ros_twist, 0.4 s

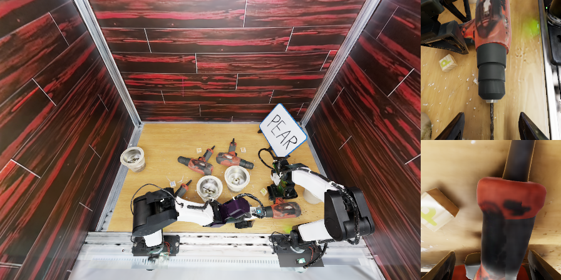R 194 -268 32, -7 -1 -100, 10 -99 0, 80. L 113 -115 63, 24 -71 -66, -96 -10 -24, 57. Camera -134 62 897, 63 0 -78, 0 -100 -1

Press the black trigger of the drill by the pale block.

right_twist: {linear: {x: -0.004, y: -0.001, z: -0.007}, angular: {x: 0.00, y: 0.01, z: 0.00}}
right_gripper: {position: 0.079}
left_twist: {linear: {x: 0.000, y: 0.000, z: 0.000}, angular: {x: 0.00, y: 0.00, z: 0.00}}
left_gripper: {position: 0.058}
